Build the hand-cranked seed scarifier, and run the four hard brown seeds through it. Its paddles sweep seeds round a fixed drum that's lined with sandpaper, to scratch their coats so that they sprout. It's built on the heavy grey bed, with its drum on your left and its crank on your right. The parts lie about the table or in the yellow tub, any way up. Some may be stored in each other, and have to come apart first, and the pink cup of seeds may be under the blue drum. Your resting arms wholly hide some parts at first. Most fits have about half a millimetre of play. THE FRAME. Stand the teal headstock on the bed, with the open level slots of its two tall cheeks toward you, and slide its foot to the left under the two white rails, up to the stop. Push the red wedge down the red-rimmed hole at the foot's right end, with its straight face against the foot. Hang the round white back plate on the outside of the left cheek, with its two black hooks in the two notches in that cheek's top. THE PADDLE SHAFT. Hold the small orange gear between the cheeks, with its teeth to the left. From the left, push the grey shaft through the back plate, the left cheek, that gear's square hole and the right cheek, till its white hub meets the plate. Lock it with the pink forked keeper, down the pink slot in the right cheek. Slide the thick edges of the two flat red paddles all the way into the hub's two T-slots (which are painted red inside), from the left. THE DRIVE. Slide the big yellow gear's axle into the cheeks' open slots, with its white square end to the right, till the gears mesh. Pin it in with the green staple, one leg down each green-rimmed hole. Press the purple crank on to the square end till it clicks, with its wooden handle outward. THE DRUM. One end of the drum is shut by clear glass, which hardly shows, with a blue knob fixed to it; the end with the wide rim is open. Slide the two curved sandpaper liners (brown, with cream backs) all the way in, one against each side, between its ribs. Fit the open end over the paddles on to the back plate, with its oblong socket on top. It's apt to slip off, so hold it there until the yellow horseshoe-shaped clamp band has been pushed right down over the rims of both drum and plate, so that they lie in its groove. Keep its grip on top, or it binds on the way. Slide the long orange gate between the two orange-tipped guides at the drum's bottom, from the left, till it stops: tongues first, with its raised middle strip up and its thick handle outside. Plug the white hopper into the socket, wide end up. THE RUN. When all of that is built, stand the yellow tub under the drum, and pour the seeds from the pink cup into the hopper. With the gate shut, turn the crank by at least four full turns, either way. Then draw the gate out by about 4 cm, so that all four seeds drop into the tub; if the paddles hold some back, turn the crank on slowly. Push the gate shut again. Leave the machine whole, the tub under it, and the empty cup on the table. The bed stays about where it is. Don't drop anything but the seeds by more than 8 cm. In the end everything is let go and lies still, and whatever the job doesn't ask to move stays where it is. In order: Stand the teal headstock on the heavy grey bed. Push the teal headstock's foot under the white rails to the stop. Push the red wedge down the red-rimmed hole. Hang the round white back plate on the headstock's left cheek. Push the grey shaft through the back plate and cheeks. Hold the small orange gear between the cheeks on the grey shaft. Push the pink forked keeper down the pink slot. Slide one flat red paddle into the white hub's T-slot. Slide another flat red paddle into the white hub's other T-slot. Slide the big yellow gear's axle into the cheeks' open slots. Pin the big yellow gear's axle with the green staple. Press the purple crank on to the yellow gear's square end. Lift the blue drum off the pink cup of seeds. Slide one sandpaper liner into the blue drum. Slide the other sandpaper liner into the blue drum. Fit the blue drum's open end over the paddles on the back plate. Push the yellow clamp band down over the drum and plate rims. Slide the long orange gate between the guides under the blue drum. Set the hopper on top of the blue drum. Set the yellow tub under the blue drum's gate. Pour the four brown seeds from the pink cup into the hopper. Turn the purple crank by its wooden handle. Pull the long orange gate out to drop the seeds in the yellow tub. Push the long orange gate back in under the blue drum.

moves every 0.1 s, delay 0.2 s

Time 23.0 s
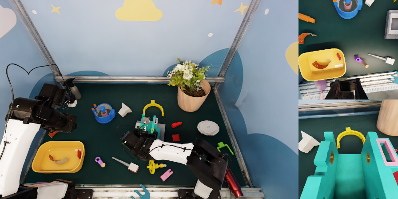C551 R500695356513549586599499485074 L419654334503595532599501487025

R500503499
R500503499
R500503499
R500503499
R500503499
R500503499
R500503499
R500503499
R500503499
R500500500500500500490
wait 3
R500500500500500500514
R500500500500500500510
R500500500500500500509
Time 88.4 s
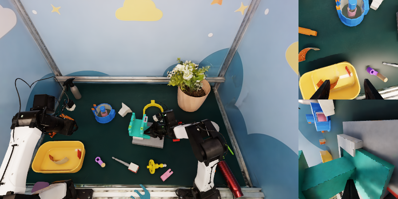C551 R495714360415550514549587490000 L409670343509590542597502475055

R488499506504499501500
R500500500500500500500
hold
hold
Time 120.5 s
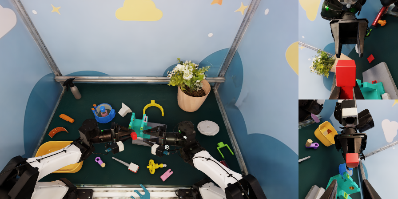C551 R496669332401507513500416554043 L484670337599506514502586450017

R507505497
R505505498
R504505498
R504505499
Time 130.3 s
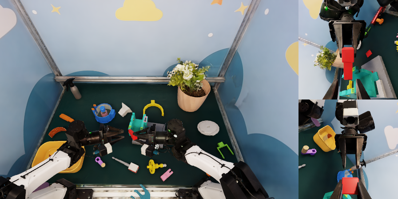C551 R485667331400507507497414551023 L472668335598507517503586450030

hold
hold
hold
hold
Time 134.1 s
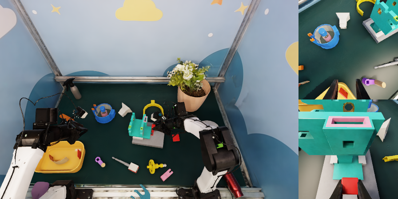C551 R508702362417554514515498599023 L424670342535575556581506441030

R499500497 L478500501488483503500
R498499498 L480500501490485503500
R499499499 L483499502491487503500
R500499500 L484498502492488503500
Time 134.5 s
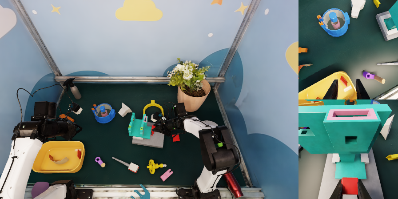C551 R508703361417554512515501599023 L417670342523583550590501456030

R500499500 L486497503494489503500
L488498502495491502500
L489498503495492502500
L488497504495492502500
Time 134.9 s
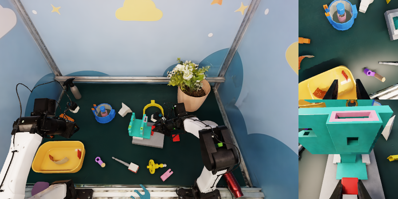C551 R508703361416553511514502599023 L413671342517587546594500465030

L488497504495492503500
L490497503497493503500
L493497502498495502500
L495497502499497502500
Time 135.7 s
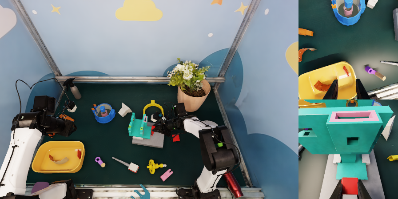C551 R507703361416553511514502599023 L410671342512590541596499473030

L498499502
hold
hold
hold
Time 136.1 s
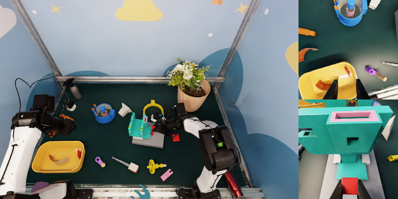C551 R507703361416553511514502599023 L409670343511590542597501474030

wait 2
R500502501
R500505502
R501508503501501501490
R501508503
R499508502
R497505504
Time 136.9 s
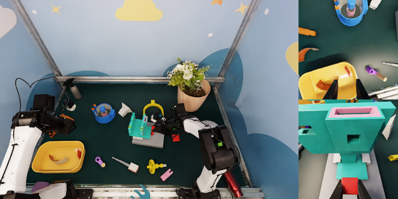C551 R508704360416553511514502599023 L409670343510590542597501474030

R497503504
R498502503
R500501503
R500501502
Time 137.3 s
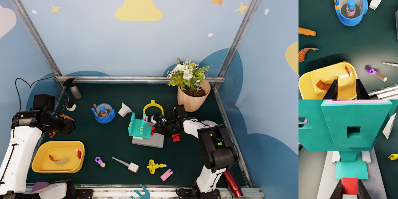C551 R507706361416553512514501599023 L409670343510590542597501474030

R500501502
R499501502
R500501502
hold
hold
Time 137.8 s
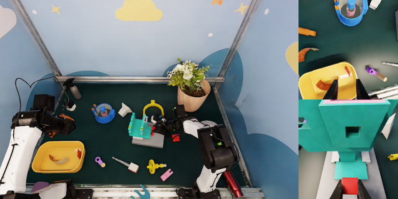C551 R507706361416552512515501599023 L409670343510590542597501474030

hold
R501499501500499501490
R502497502500499502490
R500499501
R498500500
R499500501
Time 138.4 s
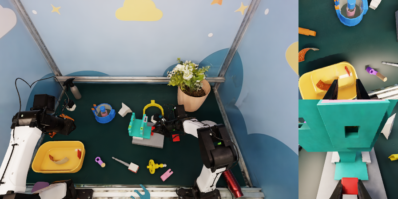C551 R507706361415551512515502599023 L409670343510590542597501474030

hold
hold
hold
R501499502
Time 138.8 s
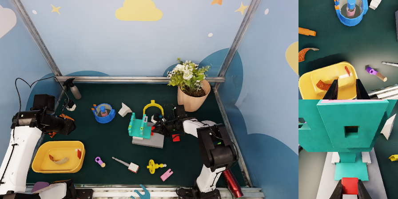C551 R507706361415551511514502599023 L409670343510590542597501474030

R502497503500501501490
R501499502
R499500501500500500490
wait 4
R500503501
R500506501
R500506501
R500509500500500500490
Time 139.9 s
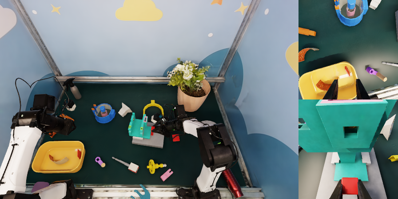C551 R507706361414550511514502599023 L409670343510590542597501474030

R499509499
R499507499
R499508499
R499507500
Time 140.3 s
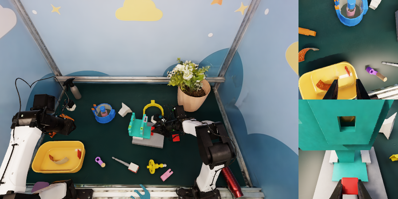C551 R507708362414550511514502599023 L409670343510590542597501474030

R499507500
R498508499
R498509499
R500500500500500500490
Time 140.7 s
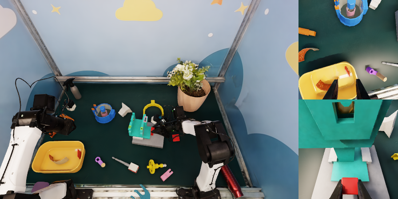C551 R506710362414550511514503599023 L409670343510590542597501474030

hold
hold
hold
R499500499
R498500499501500500490
R497501498
R496502498
R496505498
R496508499
R500500500500500500490
hold
hold
hold
R500504498499500499490
R501508497497501498490
R504517488491501496490
R506526479485502494490
R501521478486500496490
R496515478488498499490
R495510486493498500490
R494505494498498501490
R498505502502500499490
R501505510505502497490
R505511510504504494490
R510516511503505492490
R510520505499505491490
R510522501496505492490
R510525497494505491490
R511526495493505491490
R506521494494503494490
R502516494495501496490
R502516494495501496490
R503517494495501495490
R503517494495502495490
R503517494495502496490
R503517494495502495490
R503517494495501495490
R503517494495501495490
R503517494495502496490
R502514495496501496490
R501512496497501497490
R501509496498501498490
R500506497499501499490
R500500500500500500490
hold
hold
hold
R501506498498501498490
R502511496497501497490
R504517490492501495490
R506522483488502494490
R507528477484502493490
R509533471481502491490
R503527471482500495490
R496520471484497499490
R495513481491497500490
R493507491497497501490
R497507502503500498490
R502507513507502496490
R508514513505505492490
R514521514504507489490
R515526506499507489490
R515529500495507488490
R515533495493506488490
R515535491490506488490
R515535491491506487490
R508528491492503491490
R502521490494501495490
R504522491494502494490
R504522491494502494490
R505523492494502494490
R505523492494502494490
R504523492494502494490
R504523492494502494490
R505523492494502494490
R505523492494502494490
R504520493495502495490
R503517494495502495490
R502514495496501496490
R500500500500500500490
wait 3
R500501500500500500514
R500501500500500500510
R500501500500500500509
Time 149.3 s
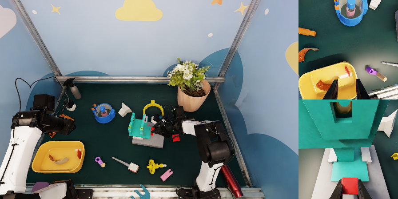C551 R506710362414549511515504599023 L409670343510590542597501474029

hold
R500498500
hold
R500498500
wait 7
R508495499
R515492498
R522486497
R527482496
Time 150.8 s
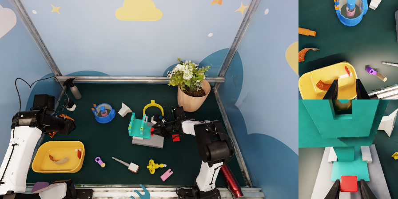C551 R507711362414550511515504599034 L409670343510590542597501474029

R525480495
R521481495
R512485494
R506490495
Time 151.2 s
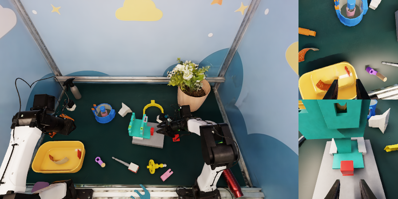C551 R514708362414550512517504599034 L409670343510590542597501474029

R502493496
R501493498
R501492500
R501492501
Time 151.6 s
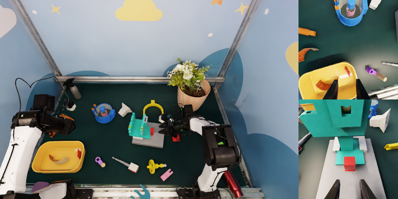C551 R517706361414550511515504599034 L409670343510590542597501474029

R501493501
R501495501
R500498500
hold
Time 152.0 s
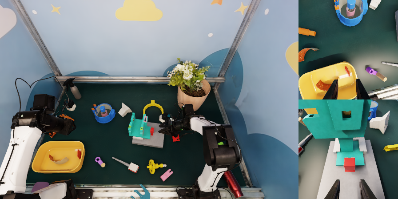C551 R517704361414549510514504599034 L409670343510590542597501474029

hold
hold
R497500500496502498495
R494500500492503496495
R492500501487505493489
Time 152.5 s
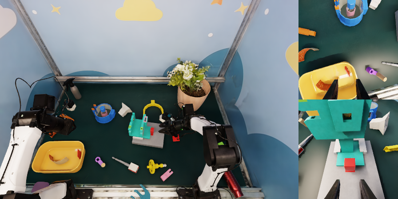C551 R517704361413549510514504599034 L409670343510590542597501474029

R490501501482506491492
R489504499479508488488
R490508498476509487492
R492513496474511485489
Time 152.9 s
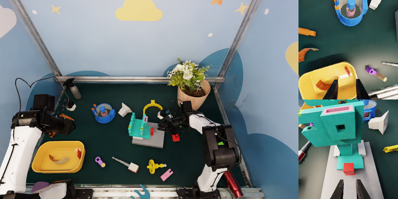C551 R515701362415552509517512598020 L409670343510590542597501474029

R493516496473512484493
R493519496473512483489
R493520496473512482494
R494519496474513482500
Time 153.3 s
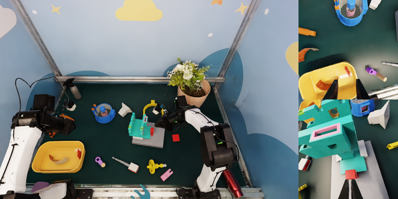C551 R511698363421561504526527593003 L409670343510590542597501474029

R495518495476513482500
R498519495481511485500
R499519495482510485500
R498519496483510484500
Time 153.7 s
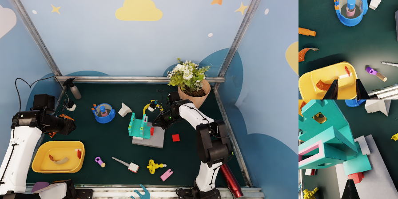C551 R507698363428570499537539584000 L409670343510590542597501474029

R497517498485509485500
R497516497487508486500
R499516497487508487500
R501517497490506489500
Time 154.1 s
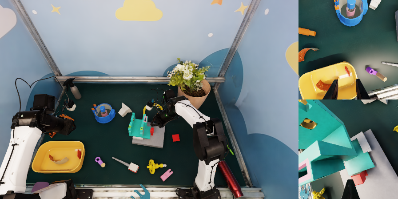C551 R505698363436576495548545575000 L409670343510590542597501474029

R502518497492504491500
R503518496494502492500
R502517498496501493500
R501516499497501494500
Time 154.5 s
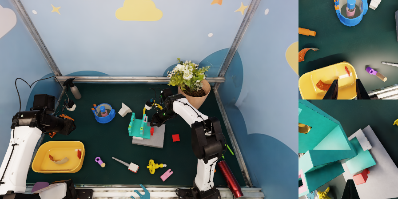C551 R505698363440579493554548569000 L409670343510590542597501474029

R500515499497501495500
R500513499497500496500
R501509500499500497500
R501503501
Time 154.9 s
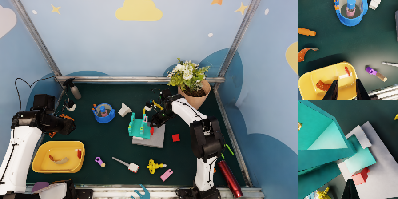C551 R505700362442581491556547568000 L409670343510590542597501474029

hold
hold
R499498500
hold
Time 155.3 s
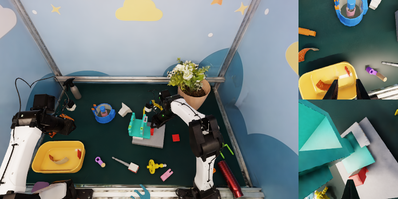C551 R505703362445583490558547567000 L409670343510590542597501474029

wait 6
R500501501500500501500
R501504501499500502500
R501506501
R501509500
R501512499497500502500
R502513497497500502500
